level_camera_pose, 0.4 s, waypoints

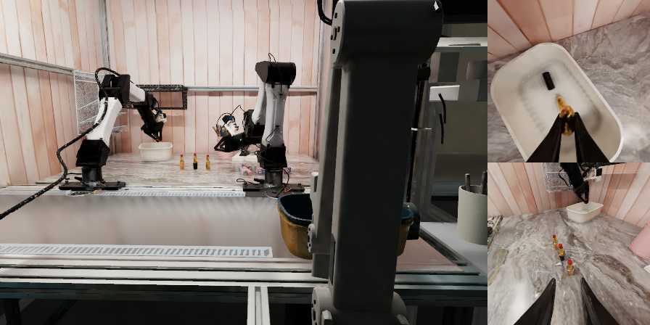R -102 176 1259, -83 32 46, 49 1 87, 37. L -445 174 1567, 18 83 52, 94 1 -35, 19. Camera 278, 0 19 98, 100 0 0
R475544565417532546549501587037 L389543642518583552594501465019

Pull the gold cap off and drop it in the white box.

R475544565417532546549501587038 L389556641509591540598500480000
